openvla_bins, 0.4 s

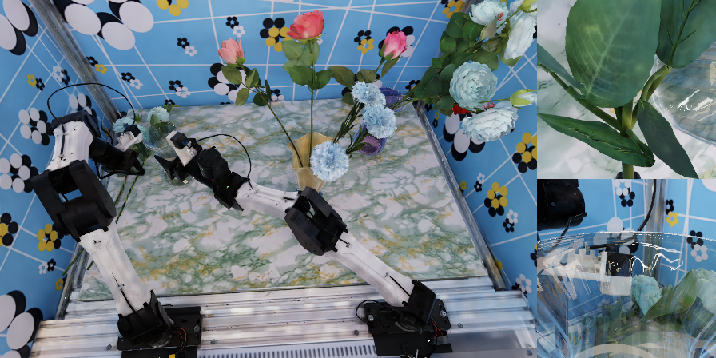R -288 -84 855, -83 -49 26, 55 -71 44, 72. L -392 -23 911, 40 37 84, 89 4 -45, 3. Camera 827, -2 -53 -85

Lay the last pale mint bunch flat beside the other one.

128 128 128 128 128 128 164 128 130 131 128 128 127 0
